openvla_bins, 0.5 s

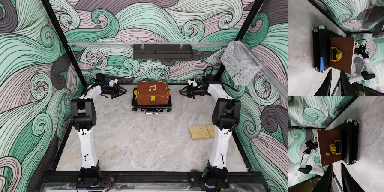R 261 -26 971, -86 7 51, 44 63 64, 21. L -137 -30 976, 86 6 51, 44 -61 -66, 21. Camera 871, 0 -65 -76

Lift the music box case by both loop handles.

128 127 128 128 129 128 56 128 127 128 128 128 127 55
